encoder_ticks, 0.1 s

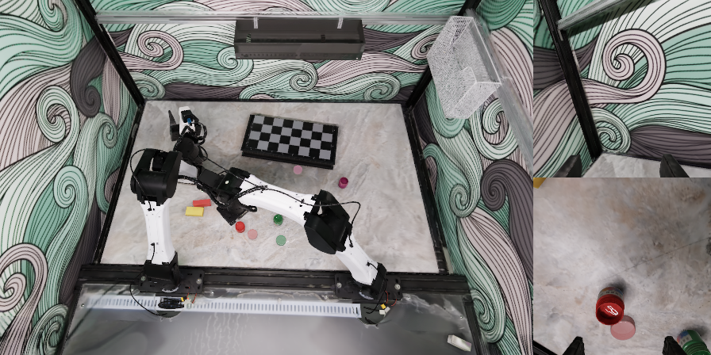R joints 65 128 114 -71 3 20, 201 104 97, 9 6 -99, 70 -71 2, 53. L joints -5 129 57 87 -30 23, 537 326 180, 89 40 23, 45 -86 -24, 53. Camera -140 -16 995, 46 3 -89, 3 -100 -2
2785,3500,3344,1237,2081,2276,53,1987,3513,2697,3042,1709,2309,53

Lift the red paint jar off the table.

2792,3545,3394,1157,2043,2273,52,1984,3519,2700,3047,1708,2312,52
